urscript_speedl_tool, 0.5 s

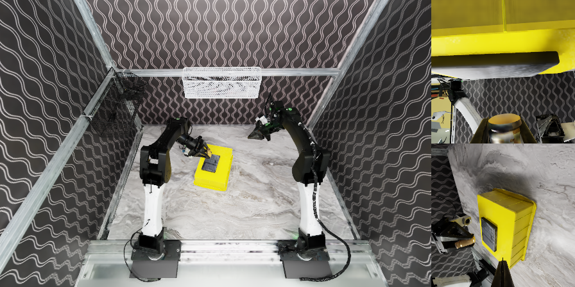R 175 701 609, -73 68 10, 67 73 -12, 0. L -41 743 530, 78 59 -19, 26 -3 96, 28. Camera 889, 0 78 63, 100 0 0

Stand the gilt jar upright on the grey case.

speedl(in_tool([0.000, 0.000, 0.000, 0.00, 0.00, 0.00]), a=5) # right
rq_move(254) # right
speedl(in_tool([0.012, -0.001, 0.010, 0.00, -0.01, -0.01]), a=5) # left
rq_move(193) # left
